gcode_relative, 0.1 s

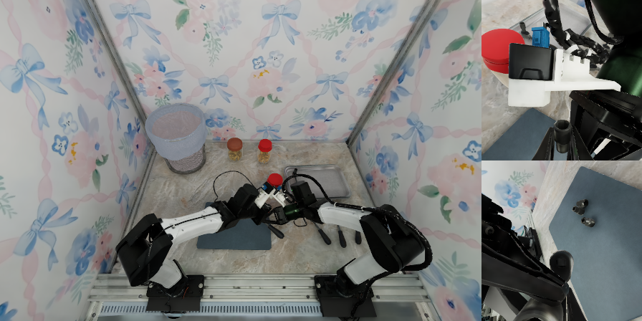R 218 -29 105, -11 89 -44, 45 -35 -82, 10. L 252 -34 143, 38 -69 -61, -80 -58 15, 15. Camera -117 74 901, 63 0 -78, 0 -100 1

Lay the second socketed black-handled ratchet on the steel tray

T1 G91 G1 X0.0 Y0.0 Z0.0 A0.0 B0.0 C0.0 S0.0
T2 G91 G1 X-1.3 Y0.5 Z-0.4 A1.9 B-1.9 C1.5 S0.0
